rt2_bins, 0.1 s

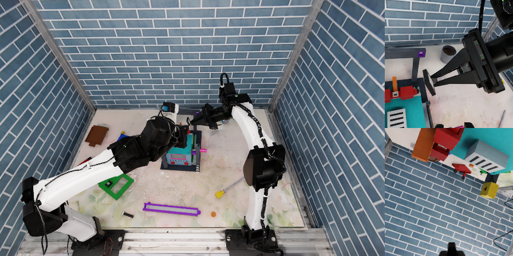R 399 -85 268, 4 87 -49, -91 -17 -38, 9. L 304 -47 349, 79 -45 -41, -35 -89 28, 19. Camera -120 -86 875, 63 1 -78, 0 -100 -2

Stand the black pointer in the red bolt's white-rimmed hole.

0 128 128 128 128 128 128 255 127 128 124 123 127 137 202
